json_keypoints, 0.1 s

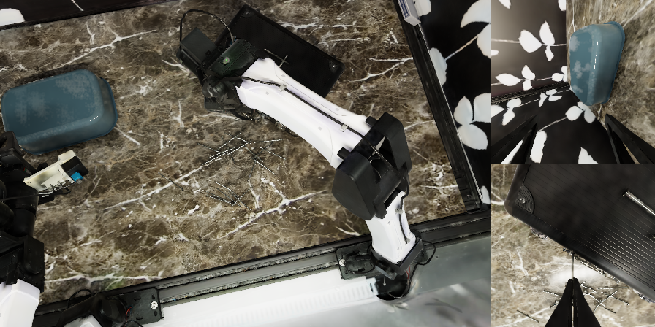R 400 -37 78, 22 -1 -98, -25 -97 -5, 2. L 341 371 155, 89 10 -45, -44 -4 -90, 92. Camera 126 -9 747, 19 -5 -98, -20 -98 1
{"right": {"points": [373.9, -35.3, 195.6, 402.9, -26.0, 79.0, 397.3, -47.1, 77.9]}, "left": {"points": [234.0, 358.1, 208.2, 316.0, 368.2, 104.8, 365.5, 373.1, 204.8]}}

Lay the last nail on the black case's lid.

{"right": {"points": [391.9, -60.7, 224.3, 427.6, -54.0, 109.5, 419.5, -72.2, 107.6]}, "left": {"points": [234.1, 358.1, 208.4, 316.1, 368.3, 104.9, 365.7, 373.1, 205.2]}}
